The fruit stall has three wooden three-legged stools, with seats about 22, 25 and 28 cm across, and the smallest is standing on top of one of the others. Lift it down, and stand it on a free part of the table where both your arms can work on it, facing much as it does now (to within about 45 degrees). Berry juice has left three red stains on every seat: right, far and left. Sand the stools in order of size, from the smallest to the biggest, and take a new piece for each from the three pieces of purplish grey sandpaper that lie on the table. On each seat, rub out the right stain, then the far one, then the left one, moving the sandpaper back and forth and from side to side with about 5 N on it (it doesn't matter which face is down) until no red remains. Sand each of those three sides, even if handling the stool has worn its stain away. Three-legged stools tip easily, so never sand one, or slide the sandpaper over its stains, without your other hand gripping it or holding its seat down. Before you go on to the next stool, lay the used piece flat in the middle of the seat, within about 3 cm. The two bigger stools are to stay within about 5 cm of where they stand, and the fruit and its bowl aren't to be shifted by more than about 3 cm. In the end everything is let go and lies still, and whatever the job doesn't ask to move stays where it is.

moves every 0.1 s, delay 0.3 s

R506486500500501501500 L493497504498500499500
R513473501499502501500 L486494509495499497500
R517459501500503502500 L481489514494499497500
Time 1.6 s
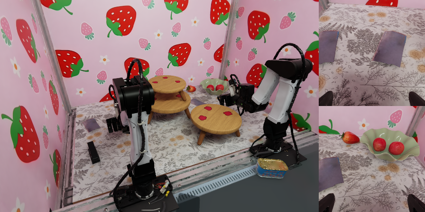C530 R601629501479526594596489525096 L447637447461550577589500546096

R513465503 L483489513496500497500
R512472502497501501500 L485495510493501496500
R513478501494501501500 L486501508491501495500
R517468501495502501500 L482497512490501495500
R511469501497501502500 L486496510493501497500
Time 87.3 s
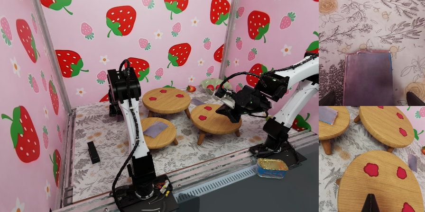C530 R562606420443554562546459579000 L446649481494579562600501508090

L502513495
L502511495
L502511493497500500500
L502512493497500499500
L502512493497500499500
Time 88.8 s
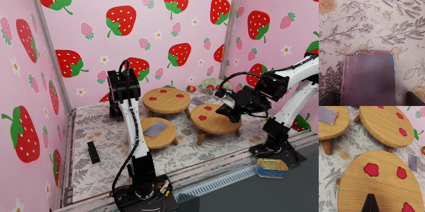C530 R562606420443554562546459579000 L446651482495577564600500508075

L501504496496500500490
L501504496496500500490
L501482496
L501459496
L501460497
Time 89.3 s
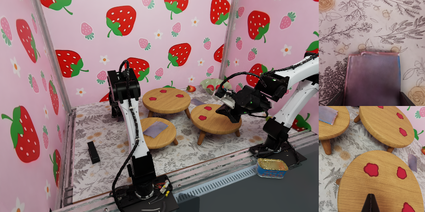C530 R562606420443554562546459579000 L446651482495578562600500508068

L500461500
L499464505507501502490
L498464510509501502490
L498465511510501502490
L499464511510501502490
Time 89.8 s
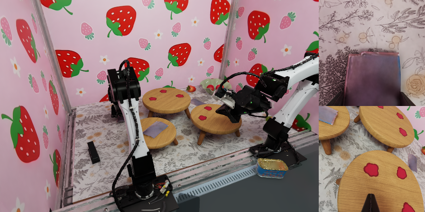C530 R562606420443554562546459579000 L447650478496585553600499510068

L498466512510501502490
L499472512509501502490
L499484510506501501490
L500493508504501500490
L500497506503501500490
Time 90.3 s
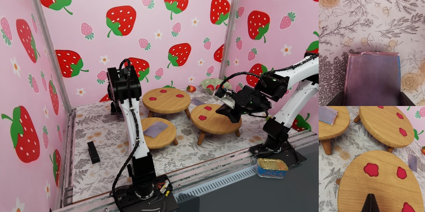C530 R562606420443554562546459579000 L446643479494582557600500509068

L500499505
L500500503
hold
hold
L500502500
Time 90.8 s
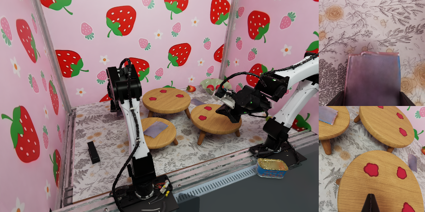C530 R562606420443554562546459579000 L446641480495580560600500509068

L500502500
L500502500
L500503499
L500503499
L500504499
L500503499
L500503499
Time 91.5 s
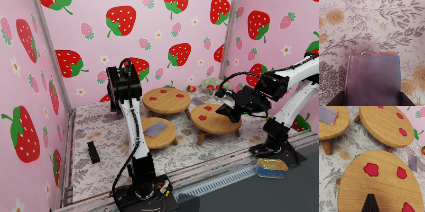C530 R562606420443554562546459579000 L446641481495579561600500508068

L500503499
L500503499
R500503500 L500490493499502500490
R500507500 L500476486499504500490
R499510500 L500463480499506500490
R498507499 L499462483501505500490
R496505499 L500453484502505500490
R496506498499500503500 L503453482501507500490
R496509498 L505453476500508499490
R496506498 L504463479500506499490
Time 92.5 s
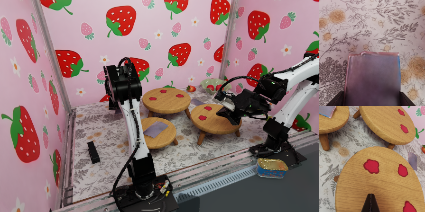C530 R563609420444555562546458578000 L445633477497579561600501503068

R495504498499500503500 L513465478499508499490
R495504498499500503500 L523468478499510499490
R495507498 L530466475498512499490
R496508498 L538469476500513499490
R495507498 L547474480500514499490
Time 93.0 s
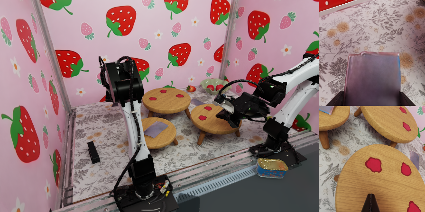C530 R563613420444555562546458578000 L447621472502579561600501495068

R495506498 L552483481499515499490
R495506498 L554496480497515498490
R495505498 L552504479496514498490
R496505498 L550505480496513498490
R496503498 L535503483497509498490
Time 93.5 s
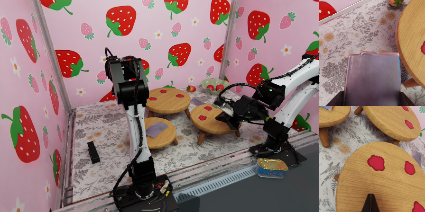C530 R563616420444555562546458578000 L462610468512578562598503478068

R496504499 L535500484498509498490
R496504498 L538500484499509499490
R496505499 L545502482498511499490
R496503499 L536501485499509499490
R496503498 L533500486499508499490
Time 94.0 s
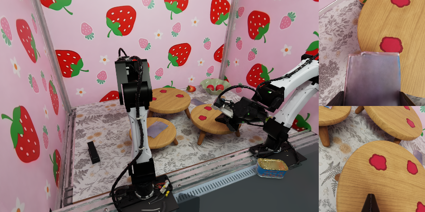C530 R563617420444555562546458578000 L477611465521579558594501465068

R496504498 L534501485499509499490
R496505499 L542501484499511499490
R497504499 L534500485499509499490
R496503498 L533500486499508499490
R496503498 L534501485499509499490
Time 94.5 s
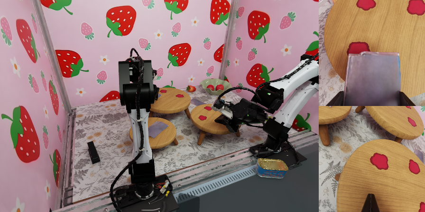C530 R563619420444555562546458578000 L493611462529579554587501452068

R497504498 L541501484499510500490
R497503498 L532501485499508500490
R497503498 L530500486499507500490
R496503498 L530500487499507500490
R496504498 L538500486499509500490
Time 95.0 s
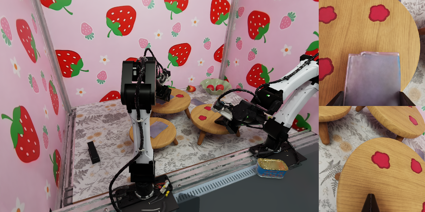C530 R563620420444555562546458578000 L509611459537579549579501439068

R496503498 L529500488499507500490
R497503498 L528500490499507500490
R497503498 L529500492499507500490
R497503498 L538500492499509500490
R497502498 L531501494499507500490
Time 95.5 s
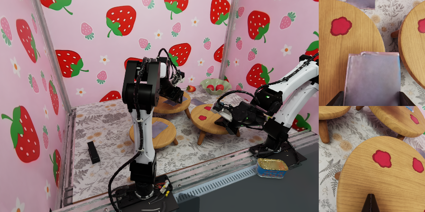C530 R563621420444555562546458578000 L522611456542579544571501429068

R496502498499500501500 L529504494498507500490
R497503498 L530505494498507500490
R497503497 L539503494498509500490
R497503497 L531503493498507501490
R497503497 L530503493498507501490
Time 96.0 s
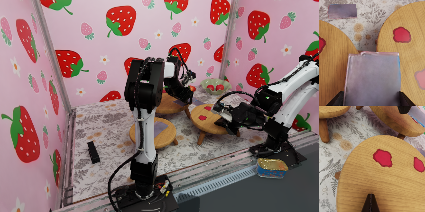C530 R563622420444555562546458578000 L535610454548579539562502421068

R497503498 L531504492497507501490
R497504498498500501500 L537505492497509501490
R497503497 L528507491497507501490
R497503497 L528507490497507502490
R497504497 L531506490497508502490
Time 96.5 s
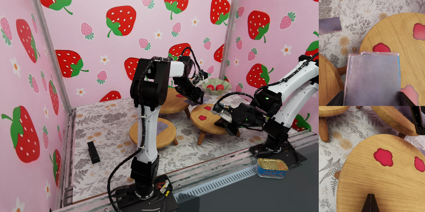C530 R564623420444555562546458578000 L550609452553578533551503414068

R497505497498499500500 L539504492497510501490
R497504497 L529506491497508502490
R497505497 L528508489496508502490
R497505497 L530507488496509502490
R498506496 L535506489497510502490
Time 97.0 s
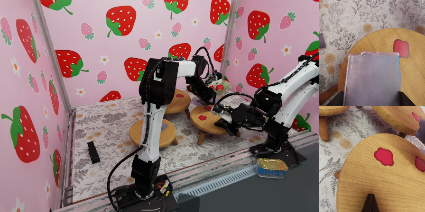C530 R564623420444555562546458578000 L566609450557578527540503408068

R498506497 L528507488497509502490
R498507497 L523508486496508502490
R498507497 L518507489496507502490
R499507497 L517506492496506501490
R499508497 L515507492496505502490
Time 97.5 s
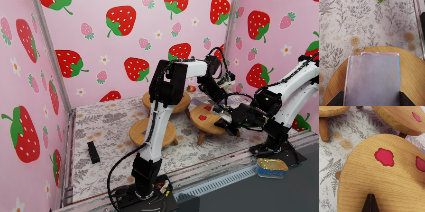C530 R563623420444555562546459578000 L578610447559578521529503404068

R499508497 L513509490496505502490
R500508497498499498500 L511508490496504502490
R501508497498498497500 L508508491496504502490
R501508497498498497500 L508507492496503502490
R501508497498498497500 L508507493496503502490
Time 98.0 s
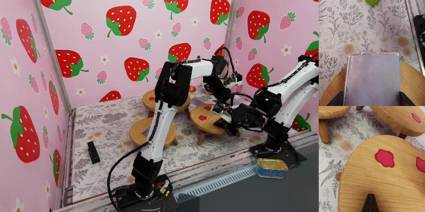C530 R563623420443554562547459578000 L584610447560578518524504403068

R501509497498498497500 L508508492496503502490
R502509497498498496500 L505508492496503502490
R502509497498498496500 L501509492496502502490
R502509497498498496500 L499508493496502501490
R502509497499498496500 L499507494496501501490
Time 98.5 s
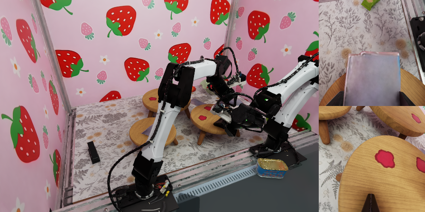C530 R563623420443554562547460578000 L588609447560578516521504402068

R502508497499498496500 L499507494496501501490
R502508497498498496500 L499508494497501502490
R502507497498498497500 L499507495497501502490
R502507497498498497500 L499507496497501501490
R502508497498498496500 L500506497
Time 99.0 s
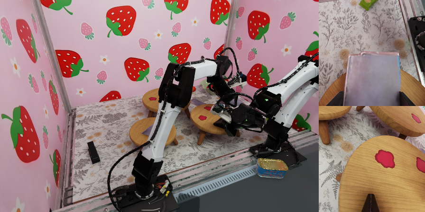C530 R563623420443554562547460578000 L588610446560579515521503402068

R502508497499498496500 L500503498
R502508497499498496500
R502508497498498496500
R502508497498498497500
R502508497498498496500
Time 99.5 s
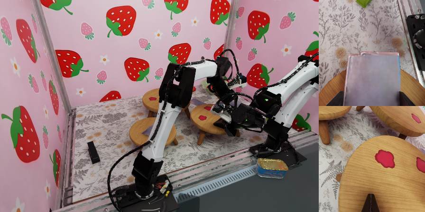C530 R563623420443554562547460578000 L588611445560579512520500402068

R502509497498498496500 L499510500
R502510497498498496500 L499519500
R502510496498498496500 L500525501
R503510496498498496500 L502521504503499499490
R503510496498498496500 L505514506504499497490
R503509496498498496500 L505510507505499497490
R503509497498498496500 L506505508505499496490
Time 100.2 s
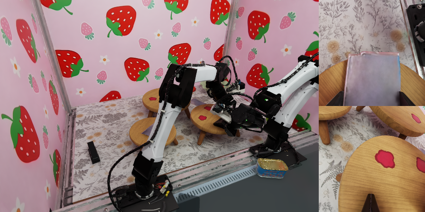C530 R563623420443553562548460578000 L586620443557582509520497402068

R503509497498498496500 L504506506504499498490
R503509496498498496500 L501505503502499499518
R503510496498498496500 L499504502501499500518
R503509496498498496500 L498495501501499501513
R503509497498498496500 L497488502
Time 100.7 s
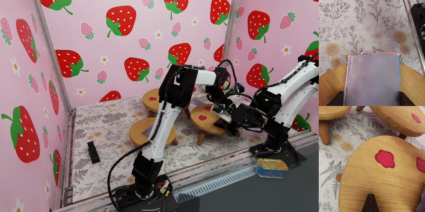C530 R563623420443553562548460578000 L588623444560579511519500402071

R503509497498498496500 L497485502
R503509497498498496500 L497484502
R503509496498498496500 L499484504
R503510496498498496500 L499488504502498500460
R503510496498498496500 L500489505502498500460
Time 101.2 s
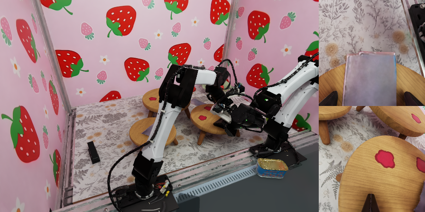C530 R562623420443553562548460578000 L588622444559580510518499402084

R503509497498498496500 L500493505502498500460
R503509497498498496500 L500495505503498500460
R503509496498498496500 L500497505503498499464
R503510496498498496500 L500500505503498500486
R503510496498498496500 L500502505503498499500
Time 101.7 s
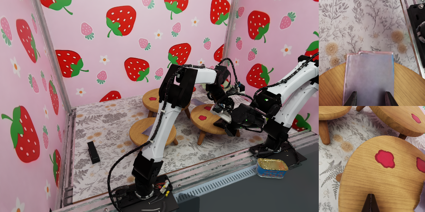C530 R562623420443553562548460578000 L587621443559580510518498402014

R503509497498498496500 L500503506503498499500
R503509497498498496500 L501501506503498499500
R503509496498498496500 L500504506503498500500
R503510496498498496500 L500508505503498500500
R503509496498498496500 L499508505503498500500
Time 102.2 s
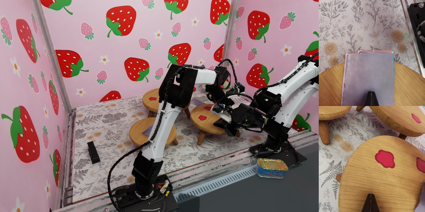C530 R562623420443553562548460578000 L587622443559580509518498402000

R503509497498498496500 L499508505502498500500
R503509497498498496500 L499508505
R503509497498498496500 L499508505
R503509496498498496500 L498508504501498502500
R503510496498498496500 L498508504501498502500
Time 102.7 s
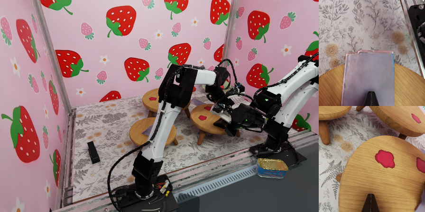C530 R562623420443553562548460578000 L588622444560579510518499402000

R503510496498498496500 L498508505501498502500
R503509497498498496500 L498508504
R503509497498498496500 L498508504
R503509496498498496500 L497513490498499504500
R503510496498498496500 L495518476495500506500
R503509496498498496500 L494521468493501507500
R503509497498498496500 L497521459489503508500
R503509497498498496500 L499521451486505508500
R503509497498498496500 L494520467487502508500
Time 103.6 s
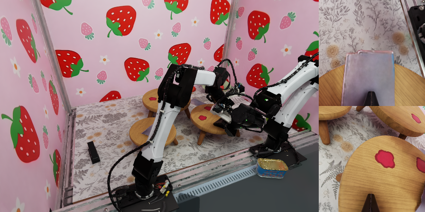C530 R562623420443553562548460578000 L588622443562578513518502402000

R503510496498498496500 L489518485490499508500
R503510496498498496500 L487518492491498508500
R503509496498498496500 L483517506494496509500
R503509497498498496500 L479516520496494509500
R503509497498498496500 L478516524498494508500
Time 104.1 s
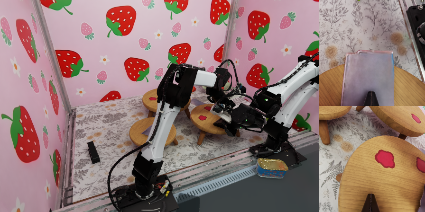C530 R562623420443553562548460578000 L589622442561578513518503402000

R503509496498498496500 L475514535501492508500
R503510496498498496500 L471513544504491508500
R503510496498498496500 L477515525502493508500
R503509497498498496500 L485517500499496508500
R503509497498498496500 L492519480496499508500
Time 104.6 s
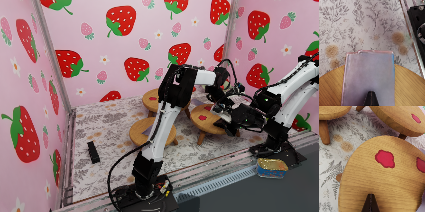C530 R562623420443553562548460578000 L587622446561578512519500402000

R503509497498498496500 L497519466493501508500
R503509496498498496500 L499520454490502509500
R503510496498498496500 L500520449487504508500
R503510496498498496500 L502521442484506508500
R503509497498498496500 L502522438481507508500
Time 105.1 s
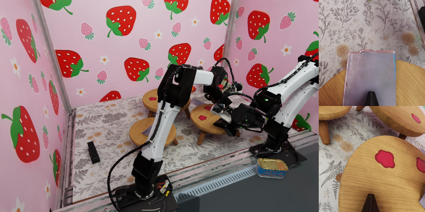C530 R562623420443553562548460578000 L587622448561577517521505402000

R503509497498498496500 L507519452484506506500
R503509497498498496500 L511515467487504504500
R503510496498498496500 L512513484490503503500
R503510496498498495500 L514510498494501502500
R503509496498498495500 L513507507496500501500
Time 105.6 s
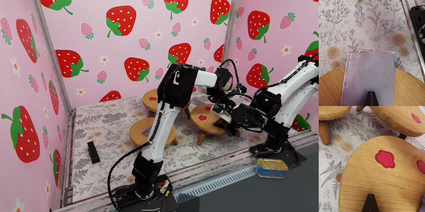C530 R562623420443553562548460578000 L590622441561578514518504402000

R503509497498498496500 L512506512499499501500
R503509496498498496500 L493511506497498504500
R503509496498498496500 L474517499495496507500
R503509496498498496500 L469518495494496508500
R503509497498498496500 L456522490493495512500
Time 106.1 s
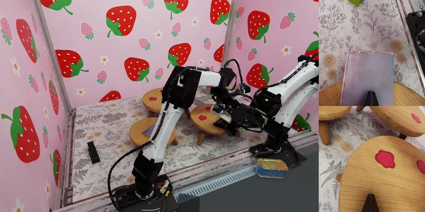C530 R562623420443553562548460578000 L595622443562577512517502401000

R503509497498498496500 L443526488491494516500
R503509497498498496500 L445525488490494516500
R503510496498498495500 L443528487489494518500
R503510496498498495500 L443531485489494519500
R503509496498498496500 L462527489491495516500
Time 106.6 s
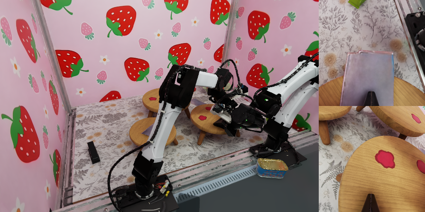C530 R562623420443553562548460578000 L590622442564576512517501401000

R503509496498498496500 L481522494493496513500
R503509496498498496500 L490521497493497513500
R503509497498498496500 L503517500495498510500
R503509497498498496500 L516513503497498506500
R503509497498498496500 L514513504499498504500
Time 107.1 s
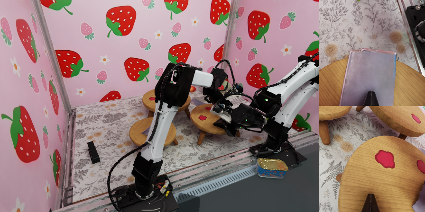C530 R562623420443553562548460578000 L586622442562577511518500402000

R503510496498498495500 L520511504500499502500
R503509496498498495500 L523508504501500500500
R503509496498498496500 L506512500499498503500
R503509496498498496500 L484518494496497506500
R503509496498498496500 L475519492495496508500
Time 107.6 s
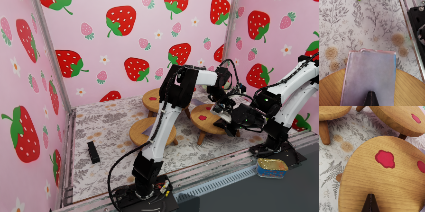C530 R562623420443553562548460578000 L592622444561578512517501401000

R503509497498498496500 L462523488492495511500
R503509497498498496500 L449527483489495515500
R503509497498498496500 L450526483489495515500
R503510496498498495500 L446528482487494518500
R503510496498498495500 L445531481487494519500
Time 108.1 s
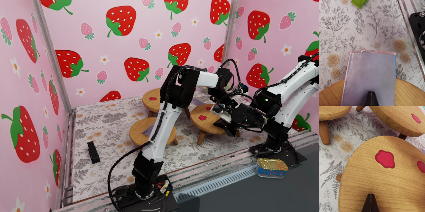C530 R562623420443553562548460578000 L592622444564575514517504402000

R503509496498498496500 L446526496491494516500
R503509496498498496500 L446522511494494514500
R503509496498498496500 L451520519496494513500
R503509497498498496500 L448520525497493513500
R503509497498498496500 L446522529497493514500
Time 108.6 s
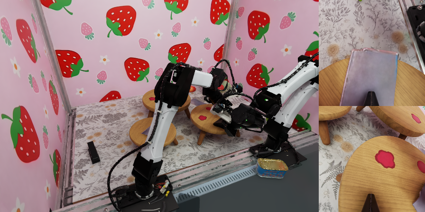C530 R562623420443553562548460578000 L584622443564576512517501402000

R503509496498498496500 L447522530497494513500
R503510496498498495500 L452523528497494513500
R503509496498498495500 L457523523497495512500
R503509497498498496500 L465523516497495512500
R503509496498498496500 L465523515497495512500
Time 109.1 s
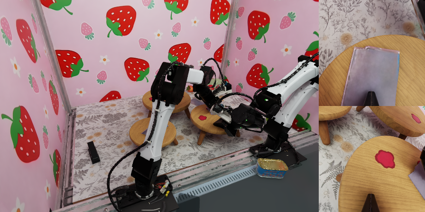C530 R562623420443553562548460578000 L574622452563577513519501402000

R503509496498498496500 L464524516497494512500
R503509496498498496500 L462524519497493512500
R503509497498498496500 L461524520497492513500
R503509497498498496500 L462524520497492513500
R503509497498498496500 L464525518497493513500
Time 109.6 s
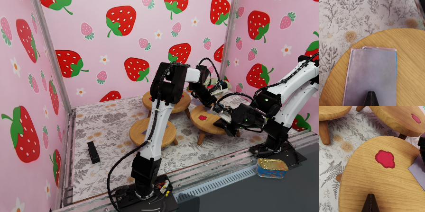C530 R562623420443553562548460578000 L571622454564576511516501401000

R503510496498498495500 L465524516497493513500
R503510496498498495500 L466525515497493513500
R503509496498498496500 L468525513497493513500
R503509496498498496500 L469525511497493512500
R503509496498498496500 L470524511497493512500
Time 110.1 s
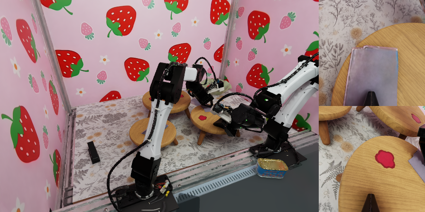C530 R562623420443553562548460578000 L568622458563576511517501401000

R503509497498498496500 L470524510497492512500
R503509497498498496500 L500500500500500500500
R503509496498498496500
R503509496498498495500 L498501501
R503509496498498495500 L498501502
R503509497498498496500 L498501502
R503509496498498496500 L498501502
R503509496498498496500 L498501502
R503509496498498495500 L498501502
R503509497498498496500 L498501501
R503509497498498496500 L498501501
R503509496498498496500 L498501501
R503509496498498495500 L498501501
R503509496498498495500 L498501501
R503509497498498496500 L498501501
R503509496498498496500 L498501501
R503509496498498496500 L498501501
R503509496498498495500 L498501501
R503509497498498496500 L498501501
R503509497498498496500 L498501501
R503509496498498496500 L498501501
R503509496498498495500 L498501501
R503509496498498495500 L498501501
R503509496498498496500
R503509496498498496500 L500507499498499504500
R503509497498498496500 L500514498495498508500
R503509497498498496500 L511511500496499506500
R503509496498498496500 L521508502498500503500
R503509496498498495500 L505512498497499503500
